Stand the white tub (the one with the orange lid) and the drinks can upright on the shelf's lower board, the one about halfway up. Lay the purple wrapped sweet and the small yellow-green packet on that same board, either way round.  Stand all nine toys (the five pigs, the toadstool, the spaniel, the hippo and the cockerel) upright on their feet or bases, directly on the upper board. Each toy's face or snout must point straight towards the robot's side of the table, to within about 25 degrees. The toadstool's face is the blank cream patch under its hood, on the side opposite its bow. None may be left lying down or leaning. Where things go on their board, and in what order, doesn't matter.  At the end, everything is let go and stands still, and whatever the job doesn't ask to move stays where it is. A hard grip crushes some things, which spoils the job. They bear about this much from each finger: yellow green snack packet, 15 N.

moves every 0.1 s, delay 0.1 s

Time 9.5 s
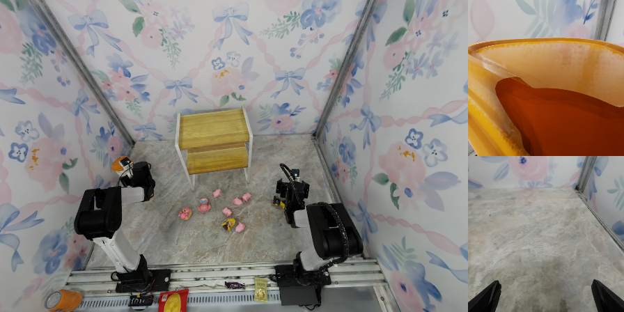C551 R562706373520539590598494480091 L360697378420529552558520579067

L522473477494496506500
L522472477496497507500
L523475474496497507500
L527473469496498508500
L522474477499498506500
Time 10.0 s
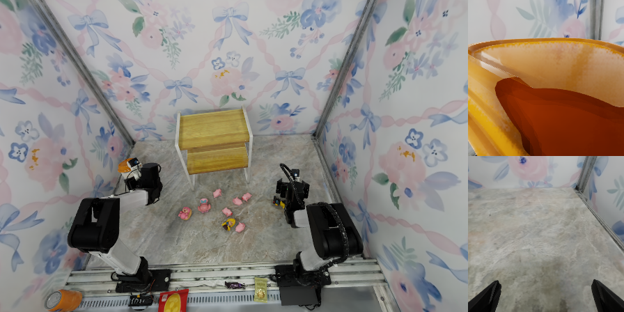C551 R562706373520539590598494480091 L372692371419530551559534574067

L521474476501499506500
L522475474501500506500
L527474469501501506500
L521475477503500505500
L520476476504501504500
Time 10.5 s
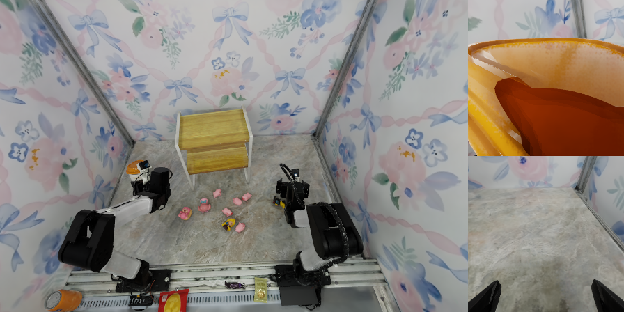C551 R562706373520539590598494480091 L385686364422528557563540567067

L521479474504502504500
L528478470505505505500
L521478477506503504500
L520479477507503502500
L522481476508505501500
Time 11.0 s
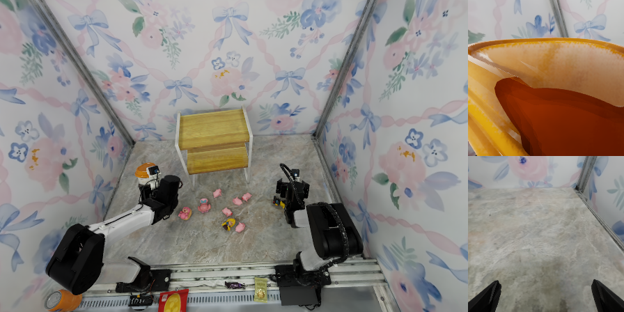C551 R562706373520539590598494480091 L397682357428524565569541560067

L529481472509508500500
L519482478509505500500
L519481482509504499500
L523482484509505498500
L531481482510508497500
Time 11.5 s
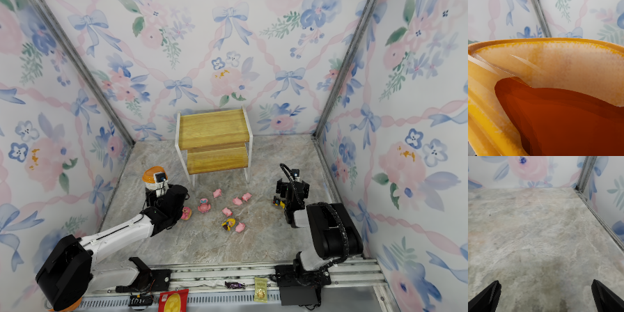C551 R562706373520539590598494480091 L409680351439521576577538551067

L534480485510509495500
L533478489510508494500
L534478492510507494500
L524478495509504495500
L527475500510503493500
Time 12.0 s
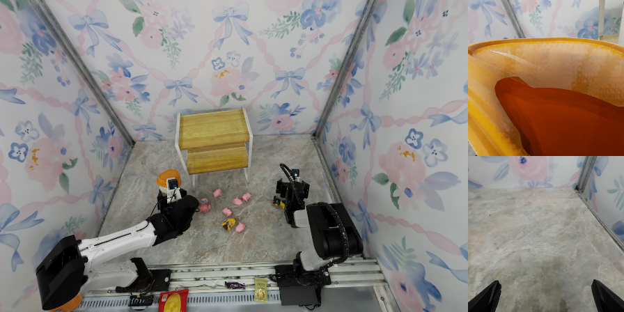C551 R562706373520539590598494480091 L425678347455520587587533537067

L532473504510503492500
L541471505510504491500
L532473504509503492500
L531474505509502491500
L532475506509502491500
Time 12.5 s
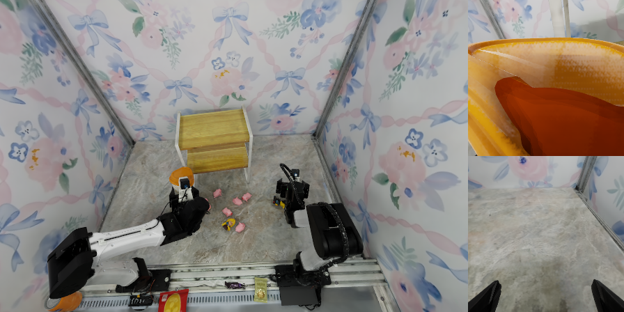C551 R562706373520539590598494480091 L439675348465518592592526530067

L541475508508503491500
L533476506508502492500
L533477507507502491500
L535479508507502491500
L544479510507504491500
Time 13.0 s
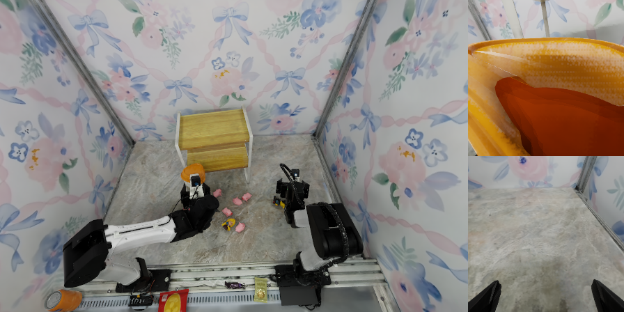C551 R562706373520539590598494480091 L452673352472515595595520525067

L535480507506503492500
L535481506506503491500
L538481507506504490500
L547483508506505490500
L537485506505504491500
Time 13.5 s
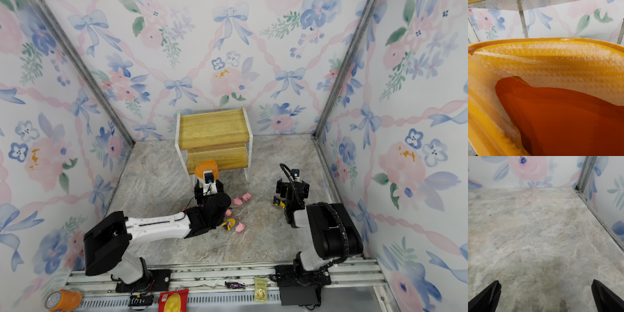C551 R562706373520539590598494480091 L466672356478513597597515520067

L537486505505504491500
L537486505505504491500
L541486506505505491500
L538487504505505491500
L530486505505504492500
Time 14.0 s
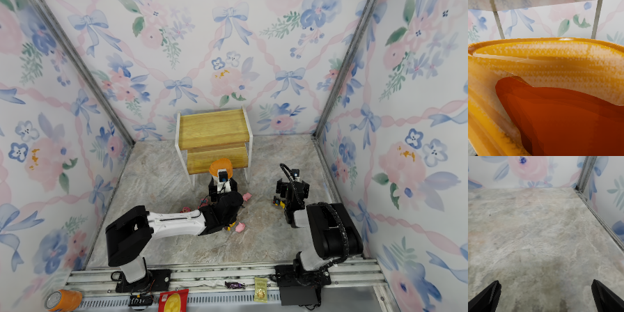C551 R562706373520539590598494480091 L480674359485512598598510514067

L525485506505503492500
L521485507504502492500
L518485506504502492500
L516485505503501493500
L514485505503501494500
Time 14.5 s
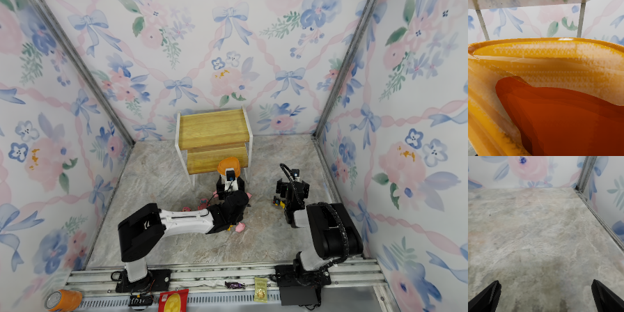C551 R562706373520539590598494480091 L487675361489510599599507511067

L514486505503501494500
L513487505503501494500
L512488504503501494500
L510487503503500495500
L508485502503500495500
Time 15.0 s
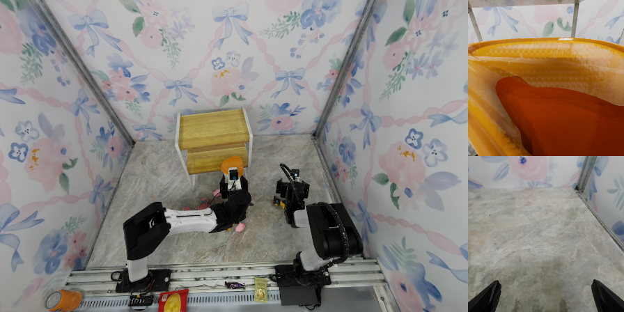C551 R562706373520539590598494480091 L490676363490510599599506509067

L506484501503500495500
L505484501503500495500
L505485501503500495500
L505485501502500495500
L504487501502500495500
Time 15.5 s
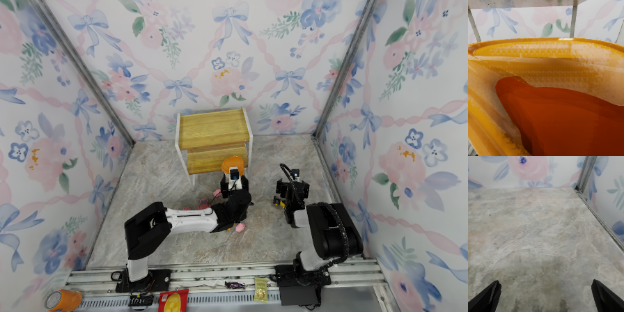C551 R562706373520539590598494480091 L491675363491509599600505509067

L502491500501499496500
L500496500
L499498500
hold
hold
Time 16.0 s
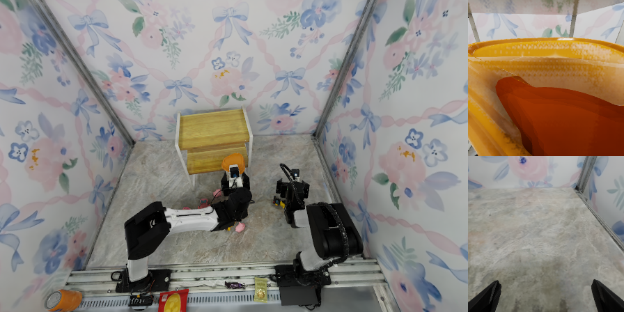C551 R562706373520539590598494480091 L492672364491507599600500509067

hold
hold
hold
hold
hold
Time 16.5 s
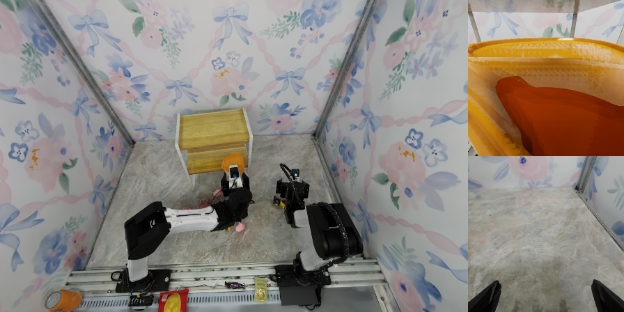C551 R562706373520539590598494480091 L492672364490508599600501510067

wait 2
L500499507
L499499515
L500499521
L499503525
L501508526500502503500
L504511524499503504500
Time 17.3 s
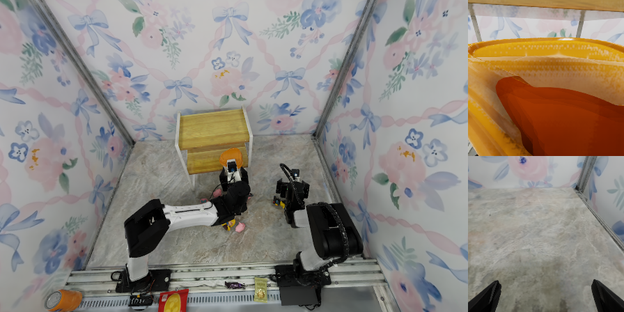C551 R562706373520539590598494480091 L490669369488507599599498512067

L506510524499504503500
L506507524500504502500
L505505525500504501500
L504506525500504502500
L504507524500504502500
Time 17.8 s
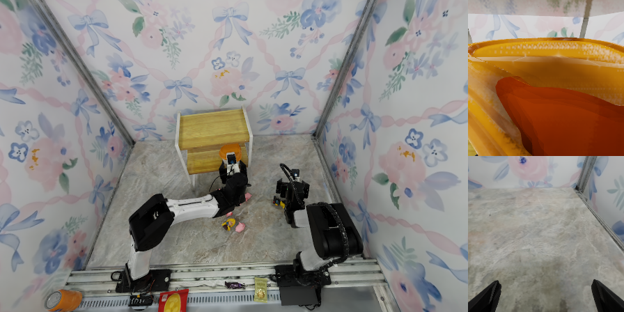C551 R562706373520539590598494480091 L489670378488507599599499512067

L505507521500504502500
L506507516500503501500
L506508512500503501500
L506509511500503501500
L505509509499503502500
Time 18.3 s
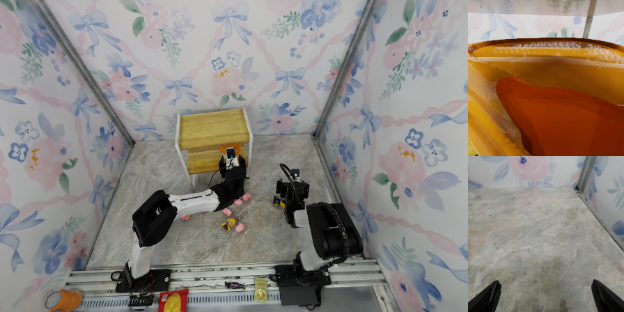C551 R562706373520539590598494480091 L489670384488507599599499512067

L504511509499503502500
L504512509500503501500
L504512507499503502500
L505514507500503502500
L504513506
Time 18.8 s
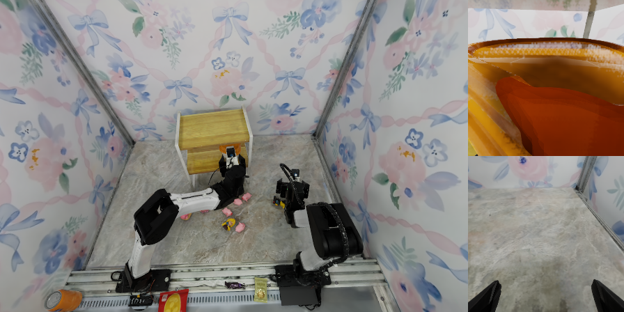C551 R562706373520539590598494480091 L489672386489507599599500511067

L504512505
L504510504
L503508504
L503508503
L503508503
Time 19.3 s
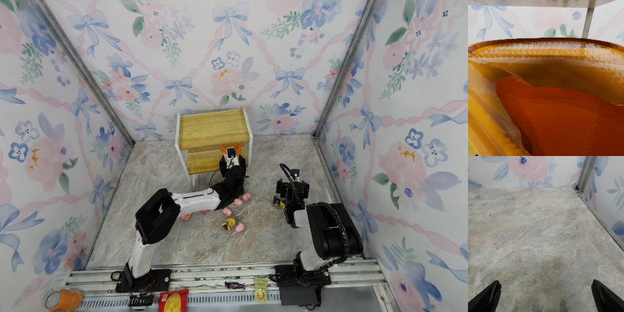C551 R562706373520539590598494480091 L489673387489507599599500511067

L503509503
L502508503
L501507502
L501504500
hold
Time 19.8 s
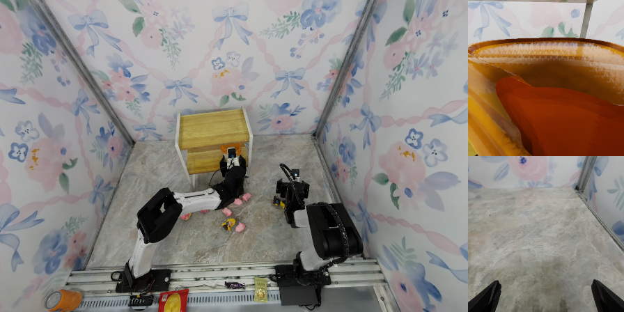C551 R562706373520539590598494480091 L490675388491507599600501509067

L500502499
L499503499
L499503499
L500502499
hold
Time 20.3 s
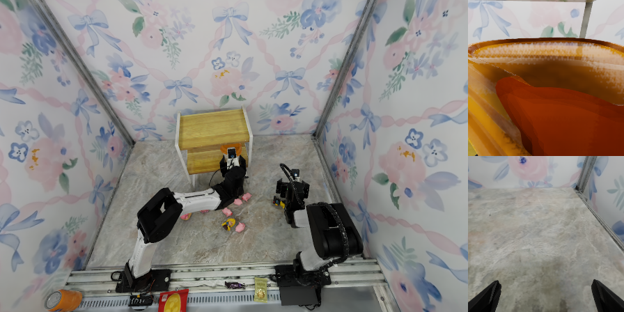C551 R562706373520539590598494480091 L489675388491507599600501509067

hold
hold
L500500500499500500525
L500500500499500500525
L500500500499500500515
hold
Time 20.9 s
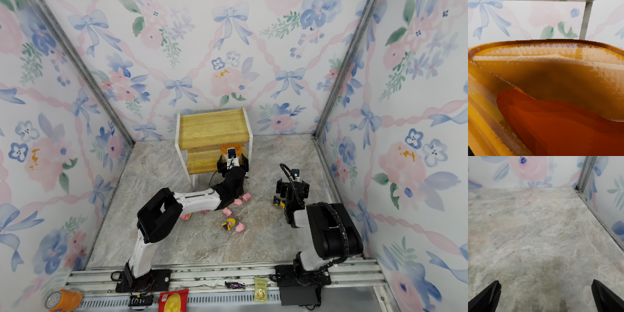C551 R562706373520539590598494480091 L489675388491507599600501509091

hold
hold
hold
L500498500
L500497500
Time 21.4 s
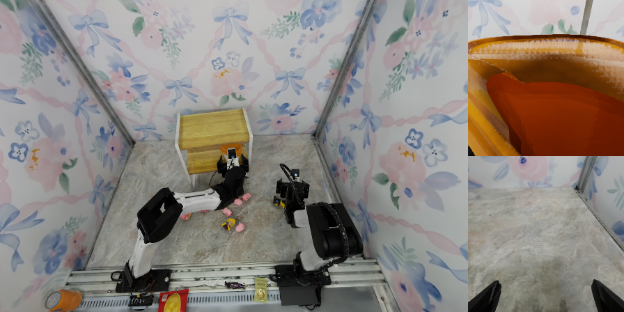C551 R562706373520539590598494480091 L489676388491508599600502509091

L501497500
L501497500
L500497500
L500497500
L500497500
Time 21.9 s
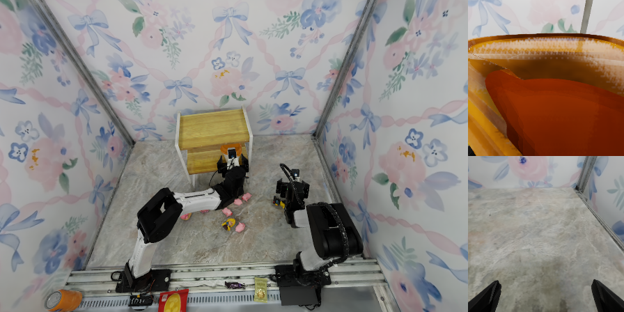C551 R562706373520539590598494480091 L489676388491508599600502509091

L500497500
L500497500
L500497500
L500497500
L500497500
L502496489
L504495477
L504495464
L502495453
L498497458
L495500460499502501500
L493504460497506503500
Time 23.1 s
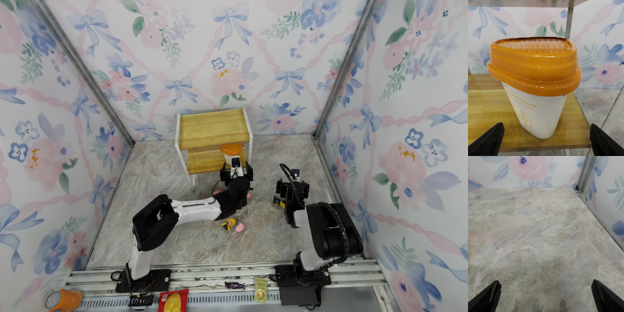C551 R562706373520539590598494480091 L494674374495508600600502505091

L493505465497507503500
L498506468496512504500
L501511471494517505500
L501519470493522508500
L503521467492525509500
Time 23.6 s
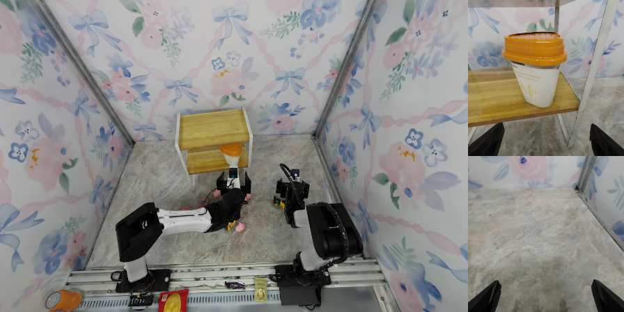C551 R562706373520539590598494480091 L493674362508512599599505491091

L505524462492526509500
L506527457492527510500
L505523467494520508500
L504525467495519509500
L502526464495519509500
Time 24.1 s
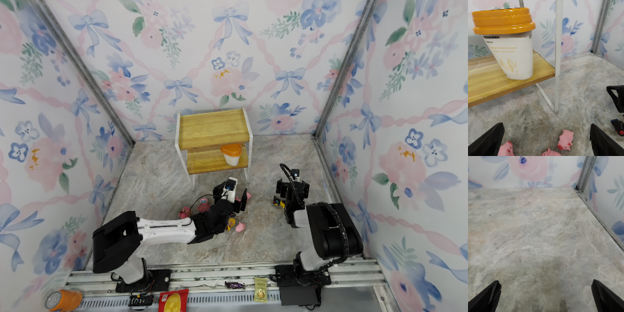C551 R562706373520539590598494480091 L494679350535522591592509463091

L500526464496518509500
L499525461496518508500
L498525460496518507500
L495527459496518508500
L496527458497518508500
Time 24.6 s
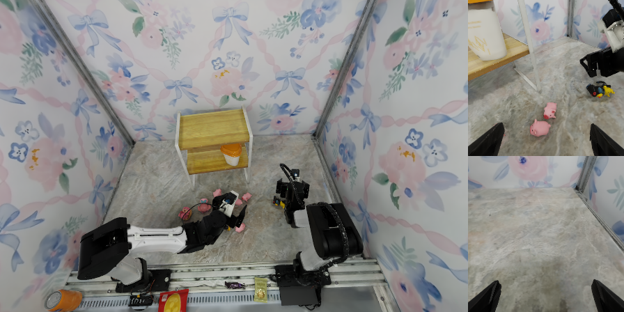C551 R562706373520539590598494480091 L494687336552530580581512443091

L496526457497518507500
L496527458497518507500
L496526457497518506500
L496524457497519506500
L496522458497518505500
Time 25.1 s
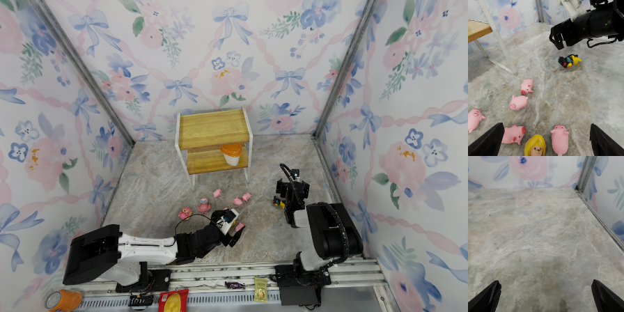C551 R562706373520539590598494480091 L494695321566538565566514426091

L495521457497518504500
L494522456497519504500
L494522458497518504500
L493520458497518504500
L493519457496519503500
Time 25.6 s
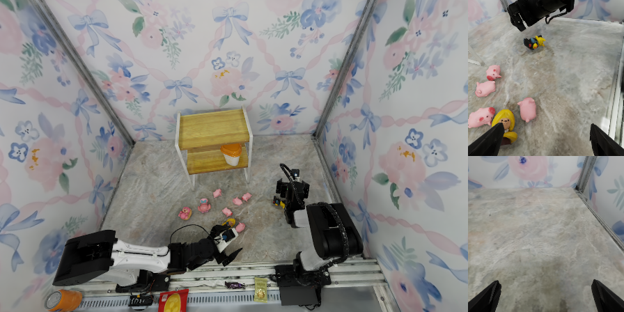C551 R562706373520539590598494480091 L493703304576545546546513412091

L491518459497518503500
L489519458496518503500
L488519457496519503500
L488517459496518503500
L486516460496518503500
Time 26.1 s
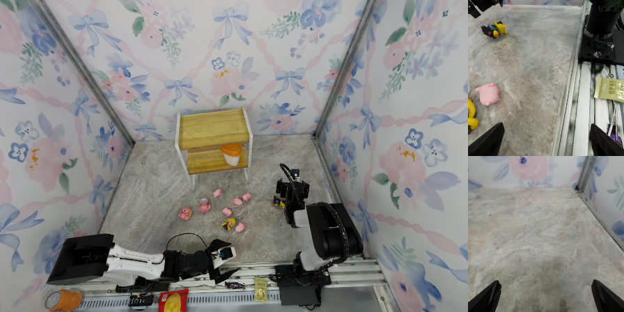C551 R562706373520539590598494480091 L491709289582551526525509403091

L485515463497517503500
L485515466497515503500
L486514473498512503500
L487512478498511502500
L488510482499509502500
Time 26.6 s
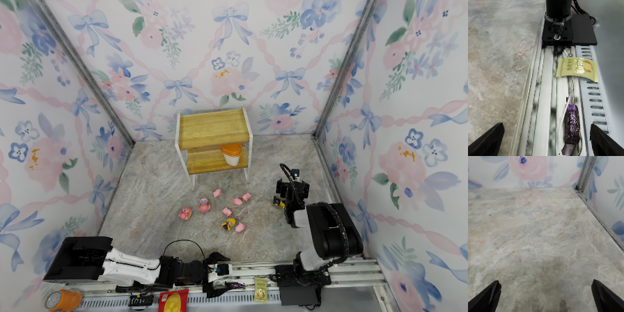C551 R562706373520539590598494480091 L488713276584554507506504400091

L489509484499508501500
L490508486499507501500
L490508488499506501500
L490508489500506501500
L491507489500506501500
